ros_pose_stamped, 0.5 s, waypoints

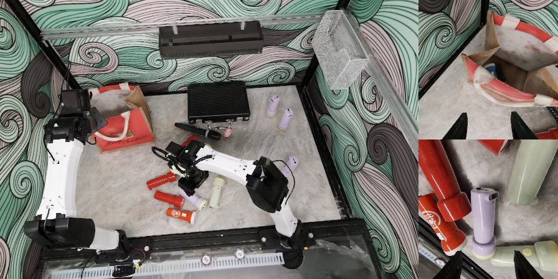R 193 31 88, -16 9 -98, 75 -64 -18, 57. L 380 358 302, 60 29 -75, 55 -82 13, 46. Camera -111 -27 979, 50 -2 -87, -7 -100 -2
right_pose: {position: {x: 0.1934, y: 0.0314, z: 0.0880}, orientation: {x: -0.903, y: -0.419, z: 0.051, w: 0.076}}
right_gripper: {position: 0.0567}
left_pose: {position: {x: 0.3796, y: 0.3583, z: 0.3019}, orientation: {x: -0.888, y: -0.294, z: -0.351, w: 0.045}}
left_gripper: {position: 0.0464}

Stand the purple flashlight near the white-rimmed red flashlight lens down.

right_pose: {position: {x: 0.1824, y: 0.0249, z: 0.0865}, orientation: {x: -0.902, y: -0.418, z: 0.080, w: 0.069}}
right_gripper: {position: 0.0558}
left_pose: {position: {x: 0.3785, y: 0.3577, z: 0.3023}, orientation: {x: -0.888, y: -0.294, z: -0.352, w: 0.043}}
left_gripper: {position: 0.0460}
